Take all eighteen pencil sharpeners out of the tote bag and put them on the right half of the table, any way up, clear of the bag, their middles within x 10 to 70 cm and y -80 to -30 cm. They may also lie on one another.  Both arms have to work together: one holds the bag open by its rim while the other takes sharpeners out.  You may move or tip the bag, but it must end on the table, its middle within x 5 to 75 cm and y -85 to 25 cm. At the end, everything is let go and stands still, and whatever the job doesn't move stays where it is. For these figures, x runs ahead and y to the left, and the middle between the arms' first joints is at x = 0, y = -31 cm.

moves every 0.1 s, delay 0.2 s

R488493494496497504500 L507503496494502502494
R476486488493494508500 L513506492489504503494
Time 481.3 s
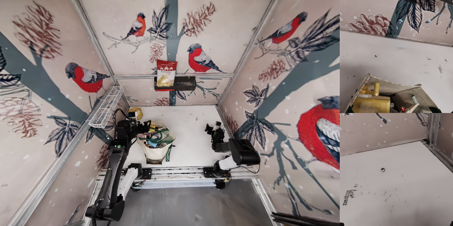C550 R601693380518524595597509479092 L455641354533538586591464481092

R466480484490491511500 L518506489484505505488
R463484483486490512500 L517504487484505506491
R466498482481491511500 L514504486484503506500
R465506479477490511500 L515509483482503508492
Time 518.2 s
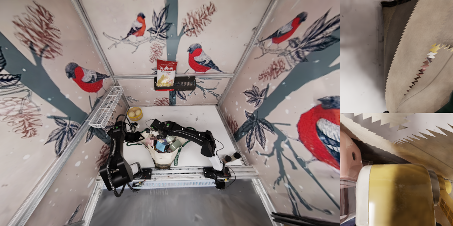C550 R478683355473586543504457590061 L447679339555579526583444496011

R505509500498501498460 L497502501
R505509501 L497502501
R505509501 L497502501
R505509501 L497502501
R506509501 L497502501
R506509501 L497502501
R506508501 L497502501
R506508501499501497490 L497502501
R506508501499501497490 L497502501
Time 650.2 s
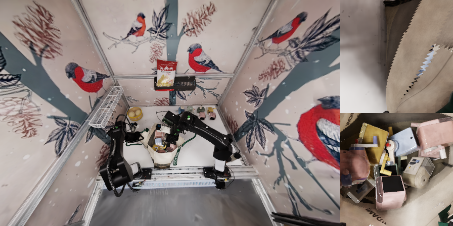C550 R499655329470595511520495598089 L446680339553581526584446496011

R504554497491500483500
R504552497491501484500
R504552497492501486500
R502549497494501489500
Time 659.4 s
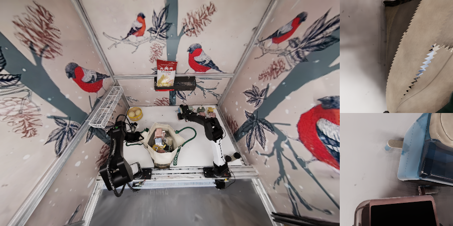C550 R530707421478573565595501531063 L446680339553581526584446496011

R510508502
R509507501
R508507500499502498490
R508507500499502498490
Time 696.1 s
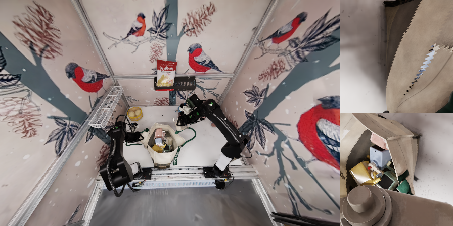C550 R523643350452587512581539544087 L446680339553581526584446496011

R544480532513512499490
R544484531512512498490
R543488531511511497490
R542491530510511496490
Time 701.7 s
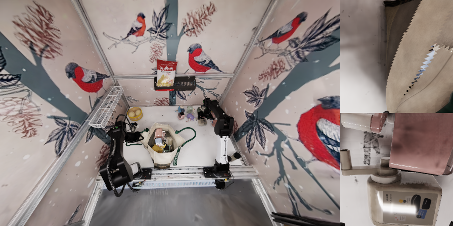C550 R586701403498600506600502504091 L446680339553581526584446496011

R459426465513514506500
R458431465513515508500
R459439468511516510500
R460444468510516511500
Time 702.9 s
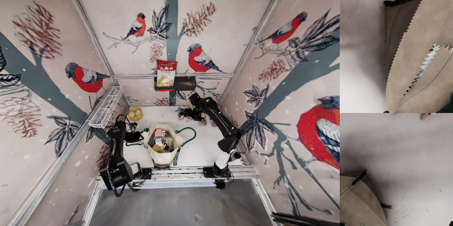C550 R538656371477594525595527485091 L446680339553581526584446496011

R474471477501507511500
R473471478501506512500
R472476478500505511500
R471478479499505511500
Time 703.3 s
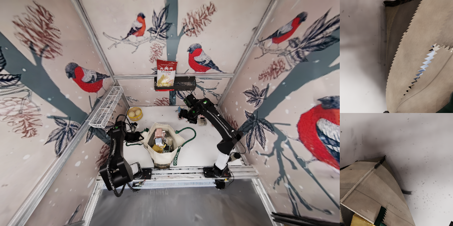C550 R526652362470593523592534481091 L446680339553581526584446496011

R470480480499505510500
R469483482498505510500
R468488483497505509500
R467491485496505508500
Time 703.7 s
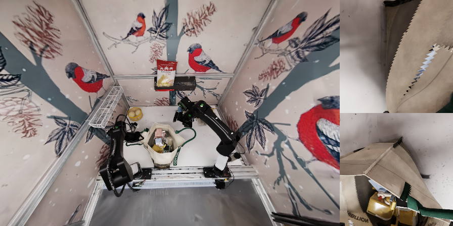C550 R515649352463591519589540480091 L446680339553581526584446496011

R466492485495505508500
R465491485495506508500
R466492485494506508500
R467497485494507506500
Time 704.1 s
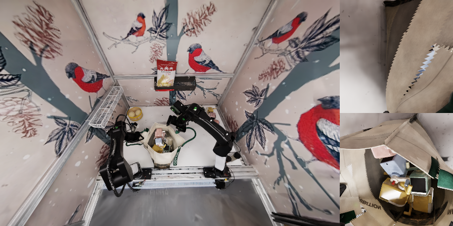C550 R503649344459591512588542477091 L446680339553581526584446496011

R468501485493508505500
R469505486492508504500
R472507489492509503500
R476507493493509503500
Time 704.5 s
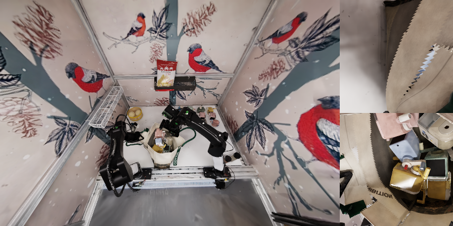C550 R491652336458591505586542471091 L446680339553581526584446496011

R481505496494509502500
R484502499496508503500
R486499502498507504500
R490497504499506503500
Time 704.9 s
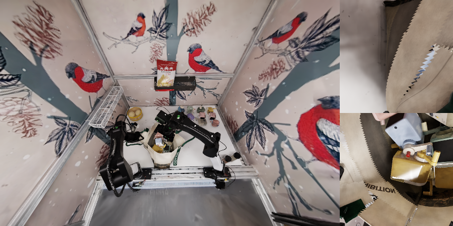C550 R484659330460592499585536463091 L446680339553581526584446496011

R491497506499506503500
R492498507500505503500
R495499506500505502500
R495497505500504503500
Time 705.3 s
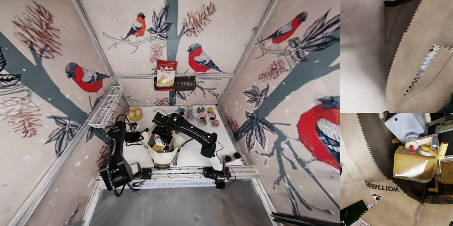C550 R480661328461592497584534458091 L446680339553581526584446496011

R494499505500504502500
R494501506500504502500
R495500508500504502500
R497496509501503503500
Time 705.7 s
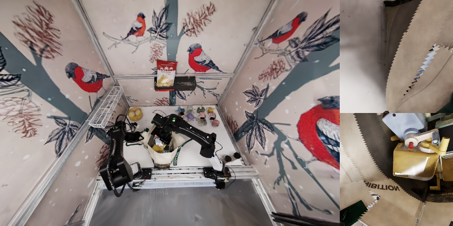C550 R479662326461592496583533456091 L446680339553581526584446496011

R498495510502503503500
R498494510502502503500
R499494510502502503500
R499494510502502503500
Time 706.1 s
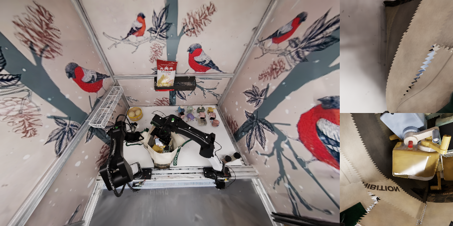C550 R479663326461592495583532455091 L446680339553581526584446496011

R499494510502502502500
R500495507
R500496506
R502498504
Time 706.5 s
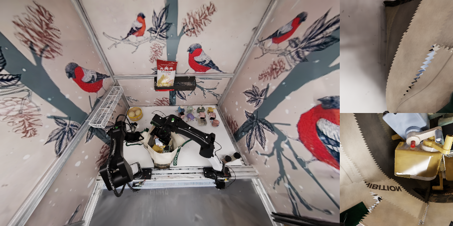C550 R478663327460592496583534455091 L446680339553581526584446496011

R501498502
R501498501
hold
R501502499
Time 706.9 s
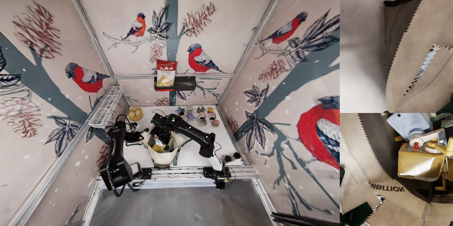C550 R478662328459591497582535454091 L446680339553581526584446496011

R501502499
R501502499
R501502500
hold
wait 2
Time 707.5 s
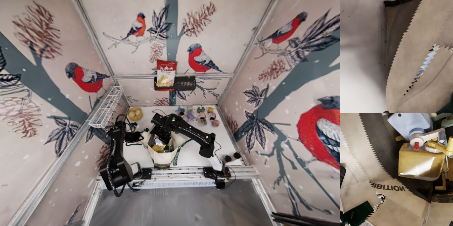C550 R478661328459591497582535454091 L446680339553581526584446496011

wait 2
R498514498498500497500
R496529495495499493500
R494542492493499490500
R493551491491499488500
R493551488490499488500
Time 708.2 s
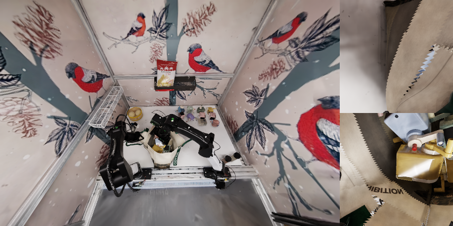C550 R477665328462592495583532454091 L446680339553581526584446496011

R494547485491499489500
R494544483492499490500
R494539483494500492500
R496529486495500494500
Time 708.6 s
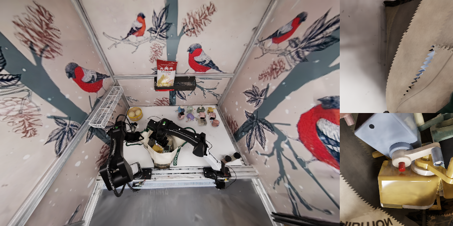C550 R475682327475596489586517452091 L446680339553581526584446496011

R496527488495500495500
R496524490496500496500
R496524490496500497500
R496522489497500497500
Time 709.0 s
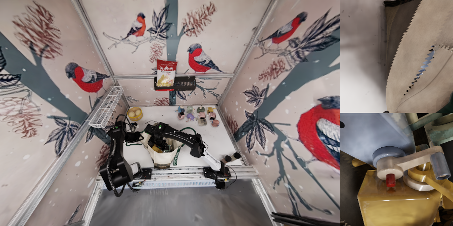C550 R474691324482597486587509452091 L446680339553581526584446496011

R497520490497500497500
R496517491497500497500
R498516492497500497500
R498514492497500498500
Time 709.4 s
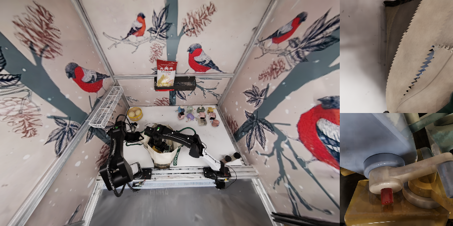C550 R473697323484598485587506452091 L446680339553581526584446496011

R498510492
R498508492498499499500
R498508492
R498506492
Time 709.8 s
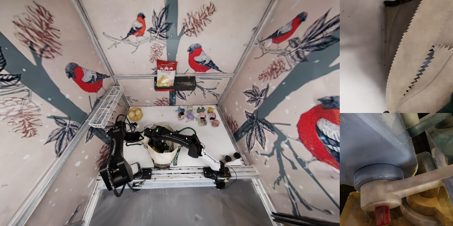C550 R473700323487598484587504451091 L446680339553581526584446496011

R498505493
R498504493
R498504493
R498504493
R498504493498500499460
R499504494498500499460
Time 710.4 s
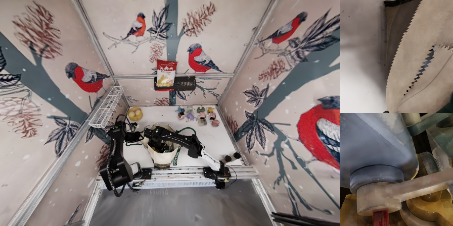C550 R473701322487598483587503452091 L446680339553581526584446496011

R498503496498500500460
R499503497498500500460
R499503497498500500460
R499503497
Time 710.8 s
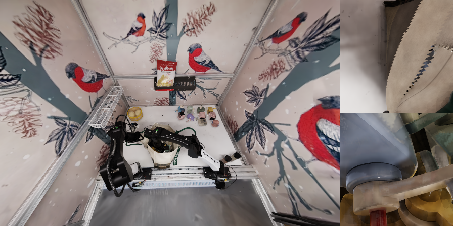C550 R473701322488598483587503451087 L446680339553581526584446496011

R499503497
R499503497
R499503497
R499503497
R499503497
R499503497
R499503497
R497490493499499501490
R494476490500499503490
R497458494501499507490
R501439499503499513490
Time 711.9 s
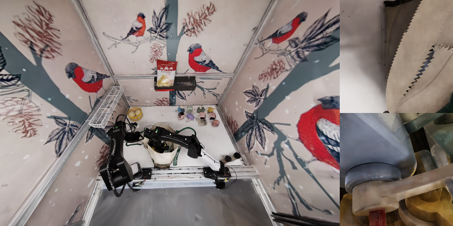C550 R473701322488598483587501451087 L446680339553581526584446496011

R506421509506499519490
R505424511506499518490
R509412519508499521490
R515412525511498522490
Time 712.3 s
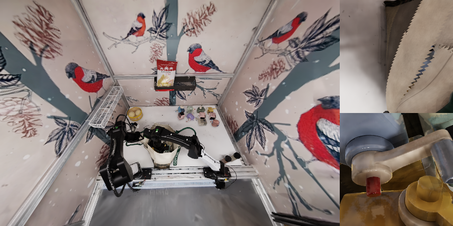C550 R473694319484597482587505451087 L445680339553581526584446496011

R518431523509499516490
R521423524512498518490
R522420522515495520490
R524414523519492522490
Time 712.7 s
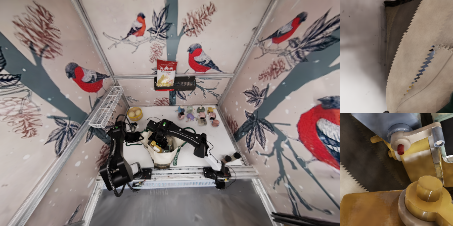C550 R475676324469594487585521452087 L445680339553581526584446496011

R520428517517493518490
R522430519520492518490
R525434523522491517490
R531439529524492515490
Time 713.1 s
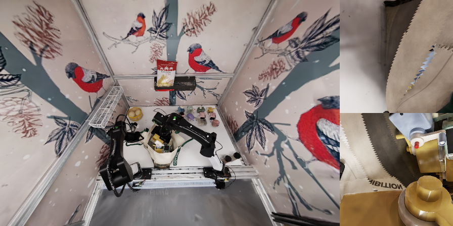C550 R479660328456590494584538460087 L445680339553581526584446496011

R537440535525494513490
R539445535525495511490
R540454536523496507490
R542463536522498503490
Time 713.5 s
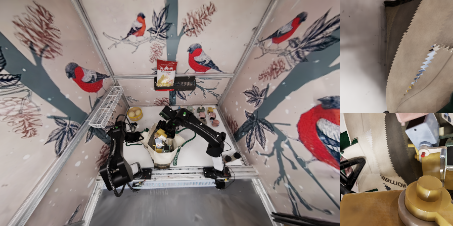C550 R486649335449586502582550472087 L445680339553581526584446496011

R544468536521499501490
R548471534520500499490
R550471532519500498490
R550470531518500497490
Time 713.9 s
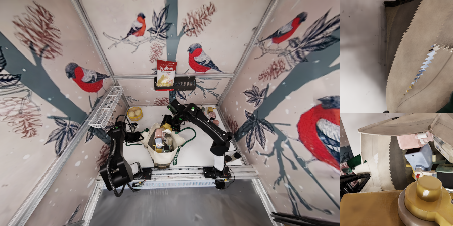C550 R496645345448585512582553481087 L445680339553581526584446496011

R551473531517500496490
R551474530517500495490
R551473530518500495490
R550478529517499494490
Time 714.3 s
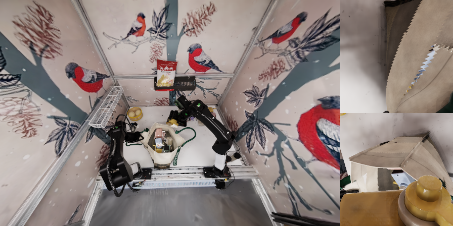C550 R507645355454587519586549484087 L445680339553581526584446496011

R549482527517498493490
R548486526516497492490
R545495523515496491490
R541500523514495491490
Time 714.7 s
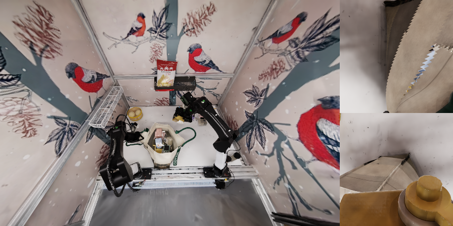C550 R519647365461589524589543487087 L445680339553581526584446496011

R539503522514495491490
R535504524514494492490
R532505524514493493490
R530505523514493493490
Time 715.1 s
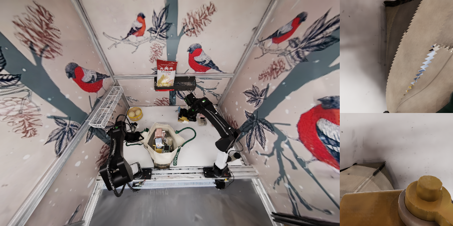C550 R529657370470593523594532492087 L445680339553581526584446496011

R530505523514492493490
R530505524514492493490
R530505525513492493490
R530507525512492493490
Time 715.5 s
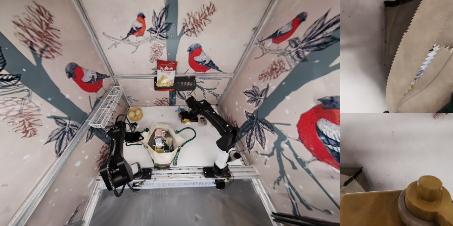C550 R536668375477595520597523499087 L445680339553581526584446496011

R529510526511491493490
R529515525509491492490
R529520526507491491490
R529524526506491491490
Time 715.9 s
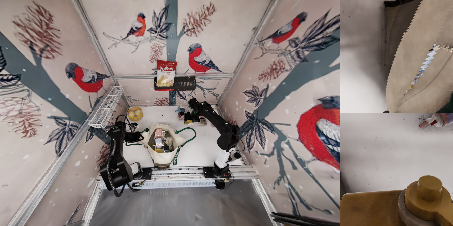C550 R543677379481596521598518507087 L445680339553581526584446496011

R529524526505491491490
R529524525505491491490
R529523525505490491490
R529523524504490491490
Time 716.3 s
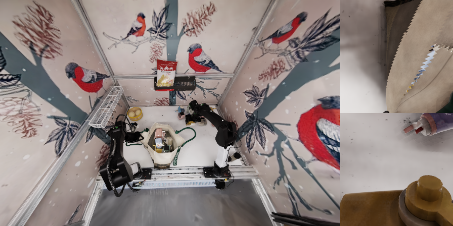C550 R550689385487598517598511514087 L445680339553581526584446496011

R527526521504491492490
R524525518505493494490
R520522515505494495490
R517515515506495496490
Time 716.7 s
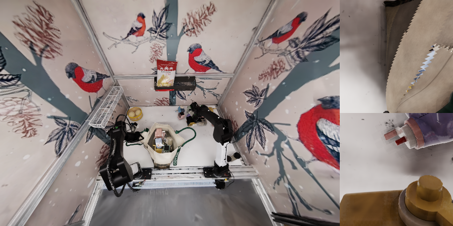C550 R555701389491599513597505522087 L445680339553581526584446496011

R513504515507496497490
R512501513507498497490
R512500511506499497490
R512502509505500497490
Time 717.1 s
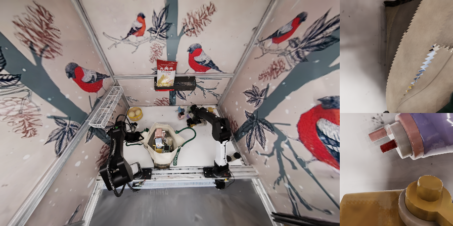C550 R557710391493599512596504527087 L445680339553581526584446496011

R512503507505500497490
R512501507505500497490
R512499508505500497490
R512498509506500498490
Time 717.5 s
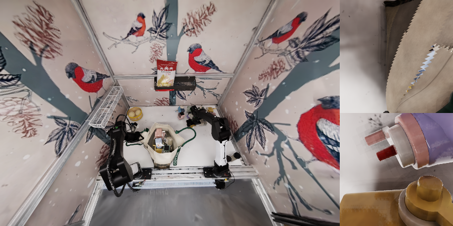C550 R557713391493599512596504528087 L445680339553581526584446496011

R512499509505501498490
R512499509505501498490
R512499509505501498490
R512499509505500498490
R512499509505501498490
R512499509505501498490
R512499509505501498490
R512499509505501498490
R512499509505501498490
R512499509505500498490
R512499509505501498490
R506491505503500499514
R499483500500500500505
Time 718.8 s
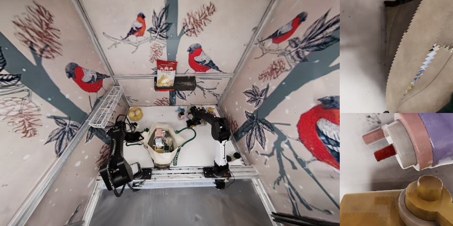C550 R557714391493599512596503528087 L445680339553581526584446496011

R500482501
R503480503
R505469499
R506458497
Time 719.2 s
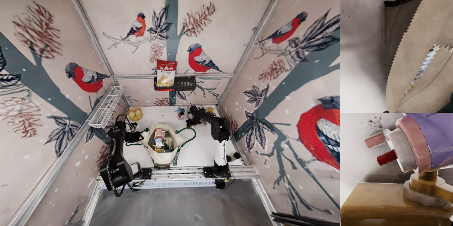C550 R557713392493599512596504528091 L445680339553581526584446496011

R500437492504502498500
R494421487507503497500
R484413477511505496500
R490429481511505497500
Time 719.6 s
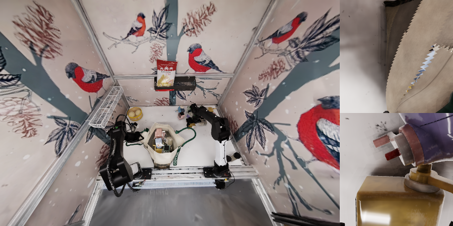C550 R556706392493599511596504528091 L445680339553581526584446496011

R490432478513508496500
R489434477514510496500
R484426475517512496500
R478416474521512498500
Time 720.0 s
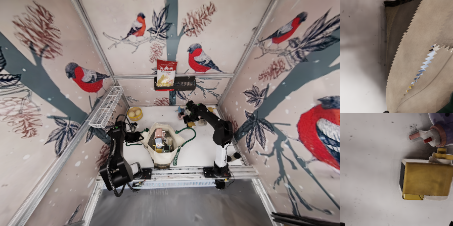C550 R546690386493598518596502529091 L445680339553581526584446496011

R491432483518511499500
R496434483517513500500
R495437480517513500500
R486430475519513501500
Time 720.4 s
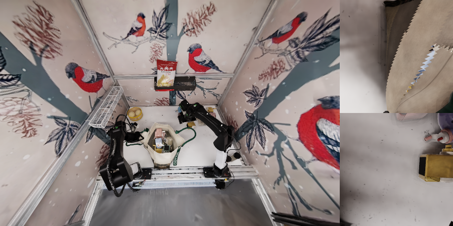C550 R533672376495595531597497523091 L445680339553581526584446496011

R480436471519510503500
R485447473517510503500
R494460479514511502500
R493465481513511502500
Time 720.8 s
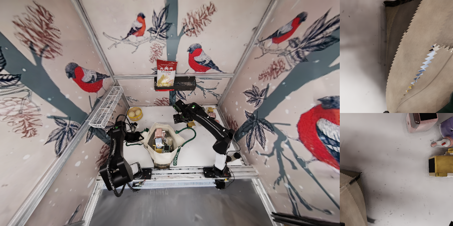C550 R522657368493590544598498518091 L445680339553581526584446496011

R489470482513509503500
R485477481512508502500
R484483481511507502500
R483484483512507503500
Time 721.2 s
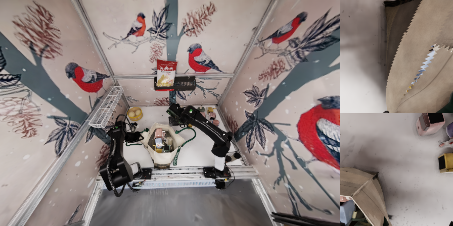C550 R513650358491585551599501515091 L445680339553581526584446496011

R483484484512507504500
R482485485512507505500
R480485486512507506500
R481487486511507505500
